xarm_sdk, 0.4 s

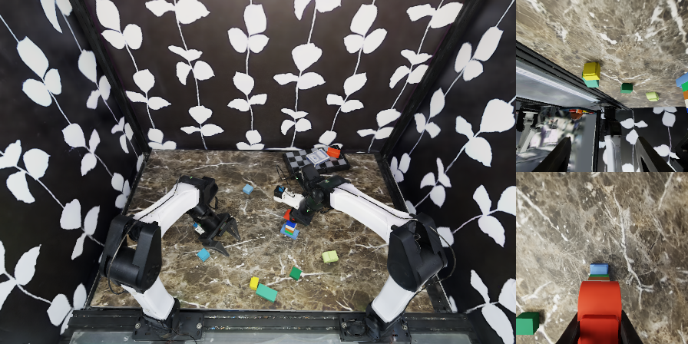R 317 -84 123, 16 30 -94, 88 -48 0, 31. L 200 127 148, -38 -59 -71, 87 -49 -5, 60. Camera -125 52 898, 64 -1 -77, 0 -100 1
right.set_servo_cartesian([317.0, -84.3, 123.0, -180.0, -19.9, 61.2])
right.set_gripper_position(281)
left.set_servo_cartesian([200.4, 126.9, 147.5, -175.9, 44.5, 63.5])
left.set_gripper_position(553)

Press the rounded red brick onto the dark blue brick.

right.set_servo_cartesian([315.4, -83.9, 118.6, -180.3, -19.7, 61.6])
right.set_gripper_position(0)
left.set_servo_cartesian([200.2, 126.9, 147.5, -175.7, 44.5, 63.7])
left.set_gripper_position(554)
